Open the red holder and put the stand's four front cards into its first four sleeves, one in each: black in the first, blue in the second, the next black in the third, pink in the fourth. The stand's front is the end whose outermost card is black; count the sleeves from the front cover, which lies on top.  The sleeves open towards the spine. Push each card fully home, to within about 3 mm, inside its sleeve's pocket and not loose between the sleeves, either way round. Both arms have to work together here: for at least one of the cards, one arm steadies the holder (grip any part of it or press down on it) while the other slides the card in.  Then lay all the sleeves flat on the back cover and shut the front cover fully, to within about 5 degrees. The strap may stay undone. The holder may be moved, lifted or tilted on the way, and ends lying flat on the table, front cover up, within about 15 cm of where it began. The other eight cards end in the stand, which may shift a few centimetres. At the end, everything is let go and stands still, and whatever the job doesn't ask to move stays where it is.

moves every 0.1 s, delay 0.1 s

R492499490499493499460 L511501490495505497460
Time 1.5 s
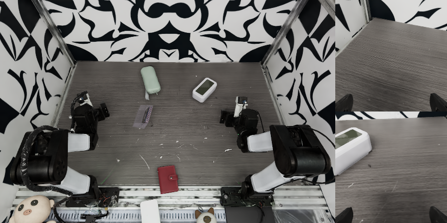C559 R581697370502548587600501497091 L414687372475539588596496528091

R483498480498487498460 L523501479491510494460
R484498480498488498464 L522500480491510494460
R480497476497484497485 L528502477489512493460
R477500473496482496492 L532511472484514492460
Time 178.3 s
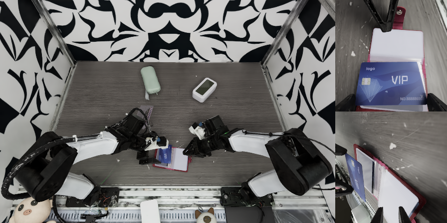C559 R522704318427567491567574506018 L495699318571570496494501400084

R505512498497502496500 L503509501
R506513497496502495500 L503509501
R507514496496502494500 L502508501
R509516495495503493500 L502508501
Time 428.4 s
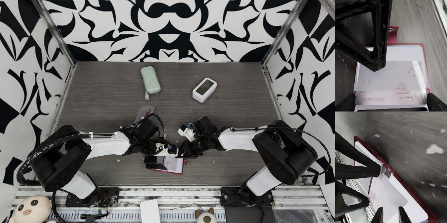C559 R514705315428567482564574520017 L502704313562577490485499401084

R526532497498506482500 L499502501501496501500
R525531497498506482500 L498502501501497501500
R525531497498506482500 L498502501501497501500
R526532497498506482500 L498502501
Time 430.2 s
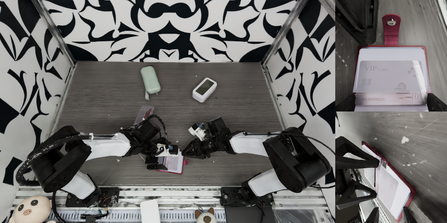C559 R521701316418555487555583507028 L502705313562578492487500401084

R507482506498501516500 L506493499500504492500
R502487507492504515500 L507489500500504486500
R496493504486506514500 L508485502500504480500
R492496502486504505500 L506485501499504473500
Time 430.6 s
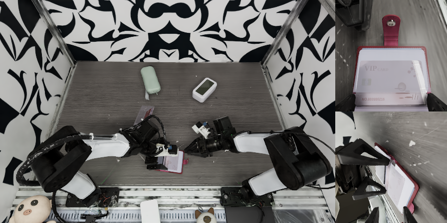C559 R523698317412546488546589502028 L502705313565575492488501401084

R491494502491503497500 L506484500498505469500
R492491504497501496500 L510482498499506473500
R494492505499501497500 L512482496499507476500
R498494506 L510485496499506479500
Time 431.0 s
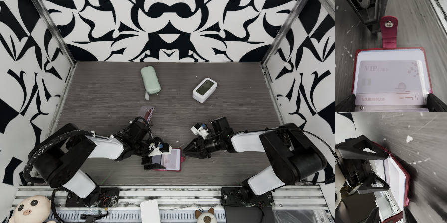C559 R521699317412545486546588493028 L500706314578563493491500400084

R499495505 L507487495498506479500
R498494505 L505488494497506480500
R498493506 L505489494498506484500
R498493505 L505490494498506489500
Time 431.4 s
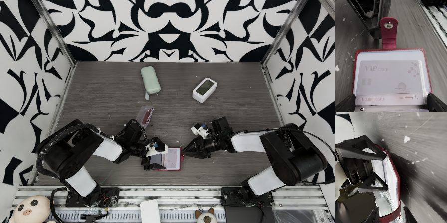C559 R521699317412546486548588491028 L500705314586550492491500400084

R499495504 L505490493499506492500
R500498501 L505491493499506493500
L504491493499506493500
L504491493499506494500
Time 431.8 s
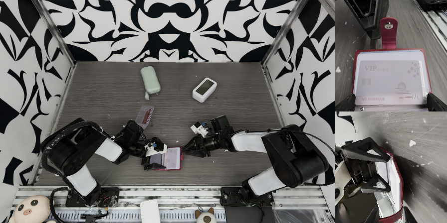C559 R520697318412546487547588491028 L500705315587548492491500400084

L504492493499506494500
L503492493499505495500
L503492494500504495500
L502493496500503497500
